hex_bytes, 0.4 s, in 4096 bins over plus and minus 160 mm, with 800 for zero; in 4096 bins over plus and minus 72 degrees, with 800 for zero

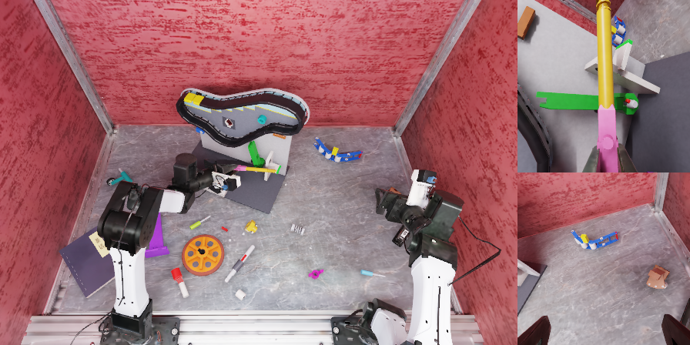R 392 732 436, -3 49 87, 97 21 -8, 91. L -56 852 602, 81 23 53, 12 83 -55, 14. Camera 962, 2 82 57, 100 -3 0

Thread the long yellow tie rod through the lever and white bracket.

80080080080080080000068D77E6708827E7904FFF
